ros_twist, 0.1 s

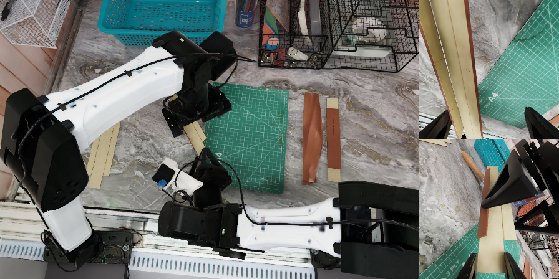R 194 40 103, 93 14 -33, 35 -56 75, 29. L 279 47 107, -1 -4 -100, 46 -89 3, 86. Camera -1 -3 721, 36 4 -93, 2 -100 -4

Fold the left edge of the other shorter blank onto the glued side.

right_twist: {linear: {x: -0.002, y: 0.005, z: -0.007}, angular: {x: -0.48, y: -0.23, z: 0.01}}
right_gripper: {position: 0.000}
left_twist: {linear: {x: 0.012, y: -0.016, z: -0.032}, angular: {x: 0.32, y: 0.17, z: -0.01}}
left_gripper: {position: 0.086}
